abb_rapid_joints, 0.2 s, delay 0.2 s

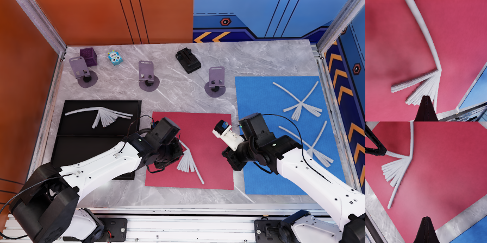R joints 27 79 45 -33 -19 -14, 236 -117 84, 17 47 -87, 73 -65 -21, 0. L joints -42 94 52 -26 10 -68, 240 44 52, 16 -40 -90, 36 -83 43, 0. Camera 18 4 863, 40 3 -92, 1 -100 -2
T_ROB_R: MoveAbsJ [27.1,79.4,44.8,-33.5,-18.8,-13.6], vmax, fine, tool0;
T_ROB_R: g_MoveTo 0.0;
T_ROB_L: MoveAbsJ [-41.7,94.2,52.4,-25.6,10.3,-68.0], vmax, fine, tool0;
T_ROB_L: g_MoveTo 0.0;

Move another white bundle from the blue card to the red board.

T_ROB_R: MoveAbsJ [17.0,77.1,44.1,-43.0,-19.1,-25.6], vmax, fine, tool0;
T_ROB_R: g_MoveTo 15.0;
T_ROB_L: MoveAbsJ [-49.7,98.7,65.5,-41.7,4.1,-76.4], vmax, fine, tool0;
